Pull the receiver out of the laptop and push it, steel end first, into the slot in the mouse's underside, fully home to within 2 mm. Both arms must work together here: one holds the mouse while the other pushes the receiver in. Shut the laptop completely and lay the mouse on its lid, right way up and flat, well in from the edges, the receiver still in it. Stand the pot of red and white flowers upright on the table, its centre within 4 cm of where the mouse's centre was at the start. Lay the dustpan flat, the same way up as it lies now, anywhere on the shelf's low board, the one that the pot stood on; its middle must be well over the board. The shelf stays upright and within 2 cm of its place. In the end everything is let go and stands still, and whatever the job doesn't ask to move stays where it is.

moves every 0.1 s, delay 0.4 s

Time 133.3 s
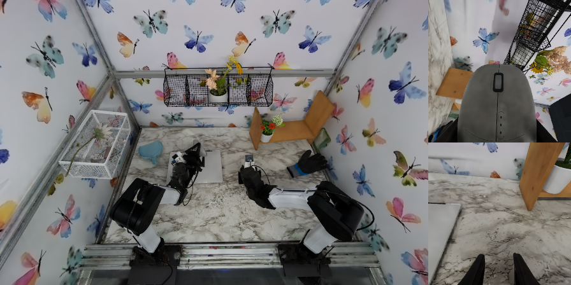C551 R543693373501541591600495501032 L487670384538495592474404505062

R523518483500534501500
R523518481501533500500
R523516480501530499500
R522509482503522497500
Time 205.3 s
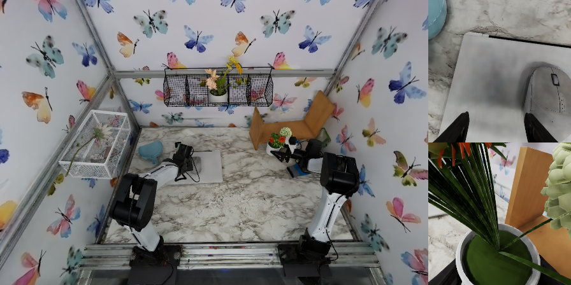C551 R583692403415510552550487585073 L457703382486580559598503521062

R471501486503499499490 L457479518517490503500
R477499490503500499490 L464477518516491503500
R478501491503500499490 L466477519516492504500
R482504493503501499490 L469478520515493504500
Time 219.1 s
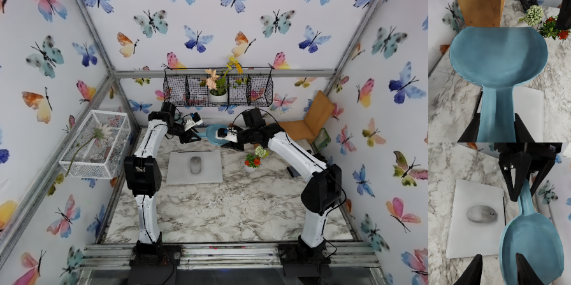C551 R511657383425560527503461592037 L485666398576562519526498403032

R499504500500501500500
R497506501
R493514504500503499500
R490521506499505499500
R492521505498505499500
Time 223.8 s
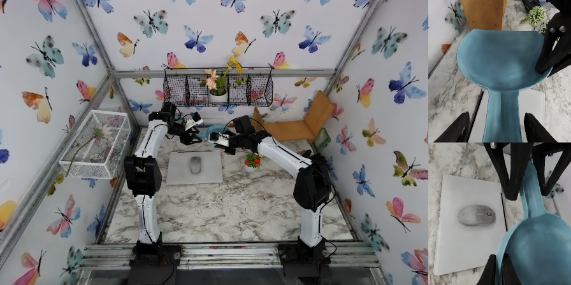C551 R504670387428562532509463593008 L485666399576562520528497404061

R537482496502500501494 L478498492
R536478490 L482497490499503499500
R536477488502499501494 L483498490499503498500
R540475488502500501494 L485496492500502497500
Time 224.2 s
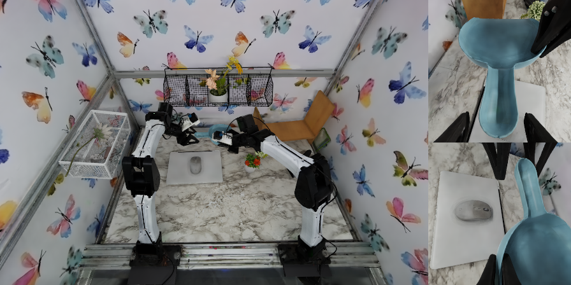C551 R510670390428562533510463592008 L479666398575563521528499404061

R544476489501502500494 L489496495500502497500
R545478487500502500494 L494496495500502497500
R534484487 L498495495499502497500
R534486486500500500494 L499495497499502496500
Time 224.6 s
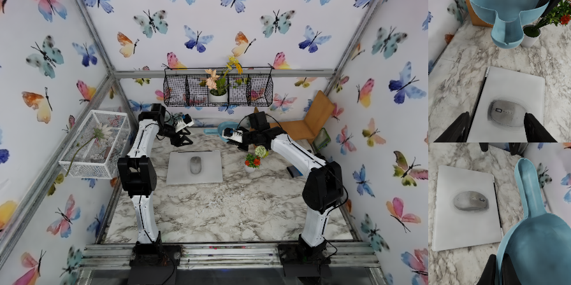C551 R521665390428560535513462592008 L473667397574564521528499404061

R536487486499501499494 L500494498500501496500
R542485486499502499494 L500495499500501496500
R547485488500504500494 L500496499499501496500
R547486489500505500494 L500497499499501496500
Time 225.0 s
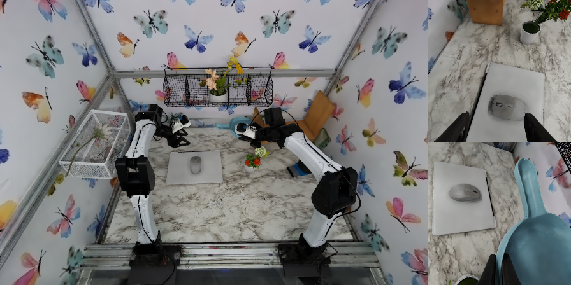C551 R534658391430560539517461590008 L470667396574564520527499404061

R546488490500505500494 L500497499499501497500
R531494489
R532498490499504500494 L501503500
R534499491499505500494 L501505501
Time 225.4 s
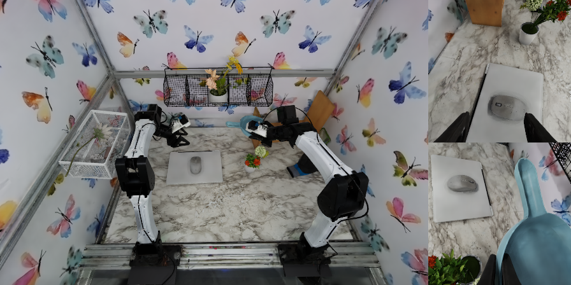C551 R547655390433560543522461589008 L470666395575563520526499404061

R541498492500507501494 L500506502
R532496493501505501494 L500506502
R532496493501505500494 L500505502
R532496493501506500494 L500504501
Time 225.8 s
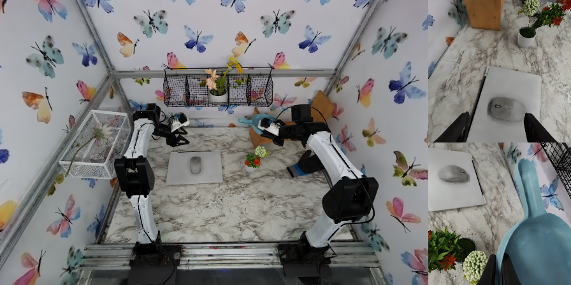C551 R559654391436561547529462588008 L470664395576562520526499403061

R538497494500507500494
R533497493500506500494
R533497494500506500494
R533498494501506501494
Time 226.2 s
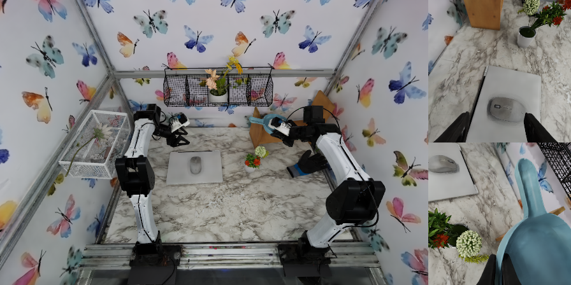C551 R571654392441561553537462585008 L470665395576562519525498403061

R538497495501507501494
R540503503501509500494
R536510511501510500494
R525512514501508500494
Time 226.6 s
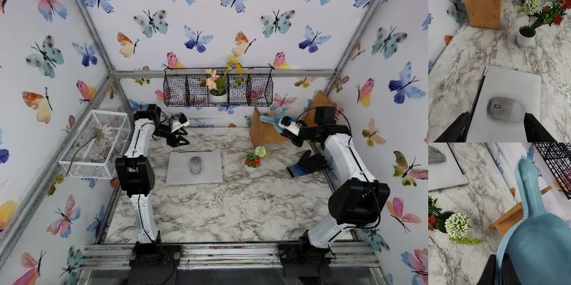C551 R583654393446561558545462581008 L470665395576562519525498403061

R519521523500509500494
R516529529498510500494
R516533534498512500494
R514527526499510500494
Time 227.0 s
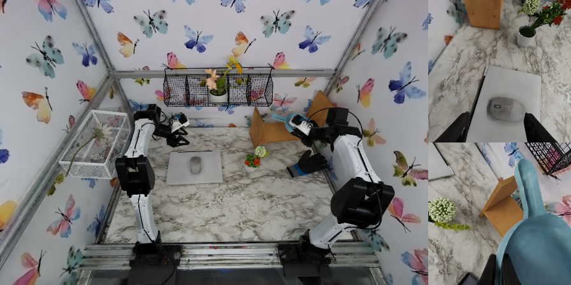C551 R595654395453560565553461575008 L470665395576562519525498403061

R511524526500510500494
R509523528501509499494
R509528534501510499494
R508535535500508499494
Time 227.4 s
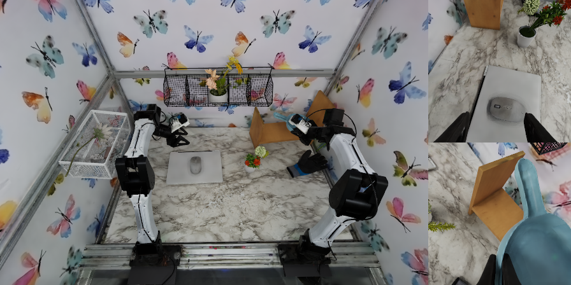C551 R600662404458561567559462571008 L470665395576562519525498403061

R507534535501507499494
R506529535503505499494
R505515528504504499494
R503514527505503499494
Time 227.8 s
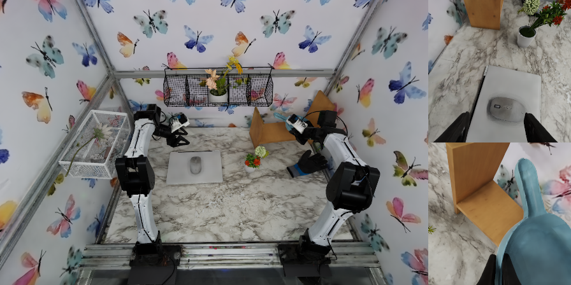C551 R602673413464562569565463567008 L470665395576562519525498403061

R502515526504502499494
R501518526504502499494
R501522521502501499494
R501520515
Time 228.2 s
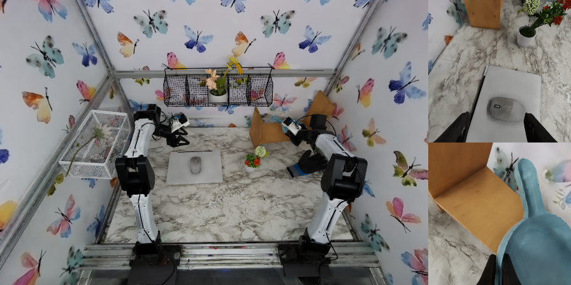C551 R603683420466563570567464565008 L470665395576562519525498403061

R502514512503501499494
R501506510504501498494
R501505508503501499494
R501507506
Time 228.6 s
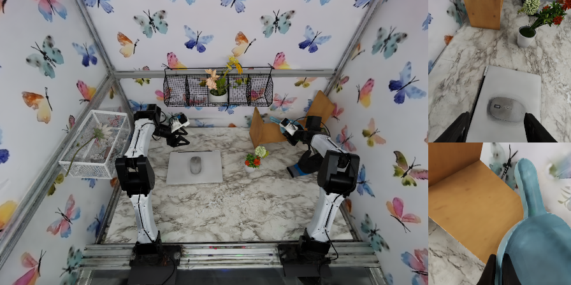C551 R603691426466563570567464565008 L470665395576562519525498403061

R500511504
R500511503
R499511502
R499512501
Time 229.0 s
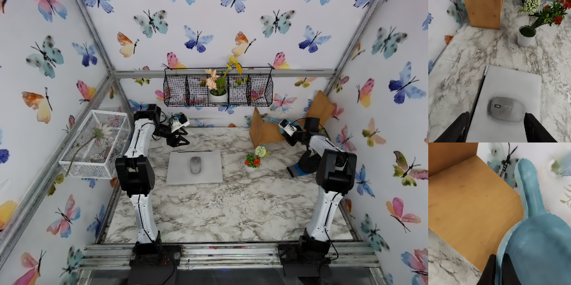C551 R604693429466561572567462564008 L470666395576562519526498403061

R499513500
R499514499
R499514498
R499512498
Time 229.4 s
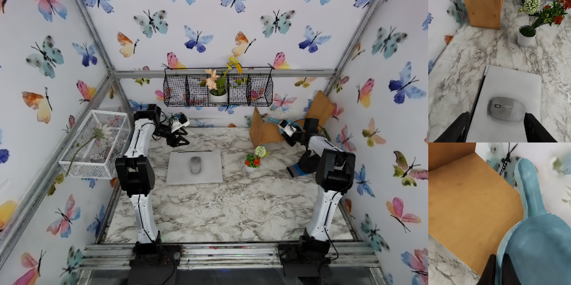C551 R604695429466561572567462564008 L470666395576562519526498403061

R499511498
R499511498
R498511498499501500516
R499510498499501500516
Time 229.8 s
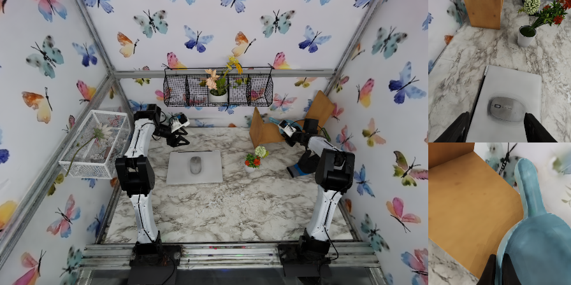C551 R604696430467560573567461563008 L470666395576562519526498403061

R499507498499501499513
R500503499
R501502499
R500502499
